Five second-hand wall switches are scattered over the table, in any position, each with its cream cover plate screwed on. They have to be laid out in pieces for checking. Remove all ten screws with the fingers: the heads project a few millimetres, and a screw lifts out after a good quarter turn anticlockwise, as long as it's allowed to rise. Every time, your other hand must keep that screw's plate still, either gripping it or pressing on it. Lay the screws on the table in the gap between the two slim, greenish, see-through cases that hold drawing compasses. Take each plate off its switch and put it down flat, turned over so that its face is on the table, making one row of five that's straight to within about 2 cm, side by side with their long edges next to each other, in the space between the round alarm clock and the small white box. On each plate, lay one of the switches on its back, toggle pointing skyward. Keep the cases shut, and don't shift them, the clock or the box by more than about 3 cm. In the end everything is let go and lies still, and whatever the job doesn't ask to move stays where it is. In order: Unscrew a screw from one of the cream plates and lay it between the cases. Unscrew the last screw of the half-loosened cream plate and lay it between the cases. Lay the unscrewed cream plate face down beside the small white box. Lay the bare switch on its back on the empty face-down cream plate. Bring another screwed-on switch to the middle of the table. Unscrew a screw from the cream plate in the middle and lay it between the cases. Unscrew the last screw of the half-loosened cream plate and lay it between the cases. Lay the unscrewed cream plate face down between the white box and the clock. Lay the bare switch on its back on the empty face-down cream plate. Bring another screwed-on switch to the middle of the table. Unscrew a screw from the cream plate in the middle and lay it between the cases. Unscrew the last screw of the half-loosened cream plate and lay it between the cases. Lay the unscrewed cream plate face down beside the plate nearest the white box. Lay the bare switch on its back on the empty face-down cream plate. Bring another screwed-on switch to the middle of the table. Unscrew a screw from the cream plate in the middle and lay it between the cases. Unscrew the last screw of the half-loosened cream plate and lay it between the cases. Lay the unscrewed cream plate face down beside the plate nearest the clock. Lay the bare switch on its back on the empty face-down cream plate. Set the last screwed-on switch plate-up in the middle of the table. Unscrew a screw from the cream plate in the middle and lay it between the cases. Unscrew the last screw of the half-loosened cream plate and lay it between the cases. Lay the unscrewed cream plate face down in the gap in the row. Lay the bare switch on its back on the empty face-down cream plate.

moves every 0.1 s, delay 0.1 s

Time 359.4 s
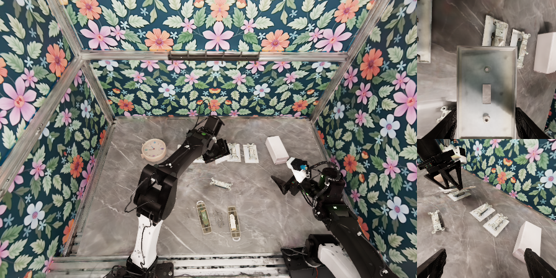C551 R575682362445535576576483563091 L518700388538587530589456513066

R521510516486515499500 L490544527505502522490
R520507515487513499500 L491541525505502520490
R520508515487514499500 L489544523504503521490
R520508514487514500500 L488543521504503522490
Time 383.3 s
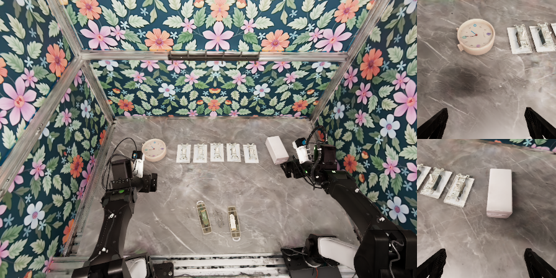C551 R591693375480572566596500528091 L440692357505571570600500493091

hold
hold
hold
hold
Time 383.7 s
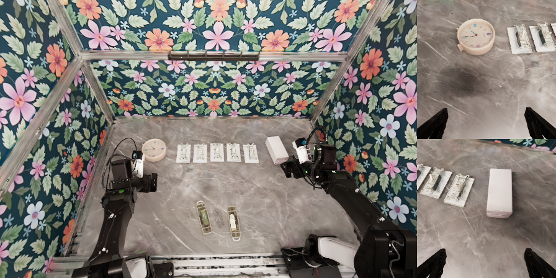C551 R591693375480572566596500528091 L440692357505571570600500493091

done
